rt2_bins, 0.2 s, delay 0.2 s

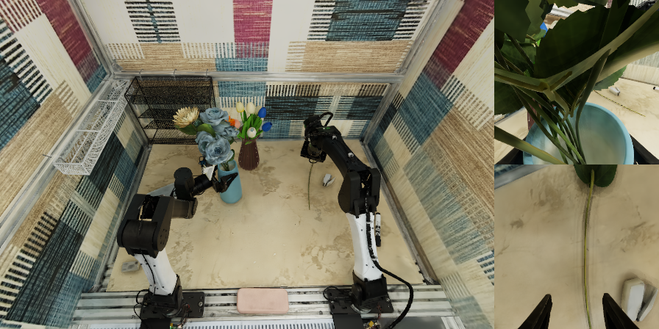R 554 -239 94, 38 -16 -91, -40 -92 -1, 49. L 422 126 189, 57 -82 0, -82 -57 2, 77. Camera -115 65 884, 62 -1 -78, -2 -100 0

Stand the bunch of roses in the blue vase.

0 139 121 121 131 126 127 160 128 128 128 128 128 128 158
